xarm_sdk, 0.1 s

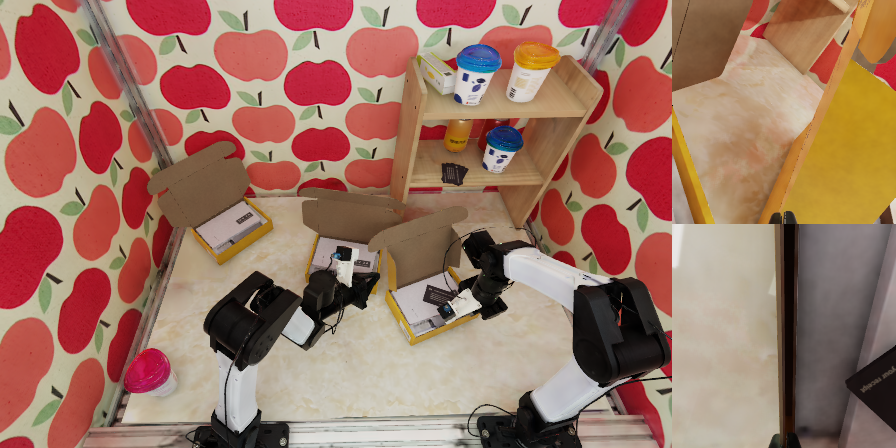R 264 -251 55, -1 -1 -100, 94 35 -1, 3. L 340 -5 114, 56 -82 -16, -65 -55 53, 0. Camera -132 100 888, 64 -1 -77, -3 -100 -1
right.set_servo_cartesian([263.9, -251.0, 54.9, -179.3, 0.3, 110.7])
right.set_gripper_position(26)
left.set_servo_cartesian([340.0, -5.2, 114.3, 106.8, -56.4, 20.2])
left.set_gripper_position(0)

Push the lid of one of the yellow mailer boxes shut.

right.set_servo_cartesian([263.9, -251.1, 54.7, -179.3, 0.3, 110.7])
right.set_gripper_position(0)
left.set_servo_cartesian([353.6, -6.5, 132.9, 96.0, -59.2, 13.5])
